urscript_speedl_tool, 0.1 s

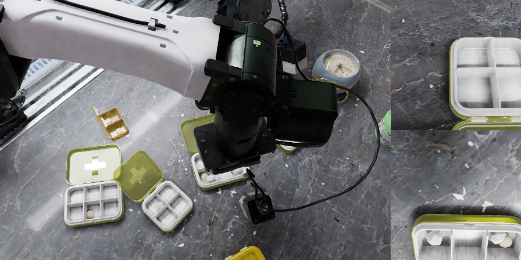R 57 499 200, 4 100 1, -96 4 -28, 11. L 156 541 359, 50 61 -62, -77 -3 -64, 24. Camera 569, 0 89 46, 100 0 0

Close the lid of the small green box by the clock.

speedl(in_tool([-0.004, 0.010, 0.060, -0.14, -0.07, 0.04]), a=5) # right
rq_move(245) # right
speedl(in_tool([-0.022, -0.005, 0.013, -0.02, -0.06, 0.03]), a=5) # left
rq_move(188) # left
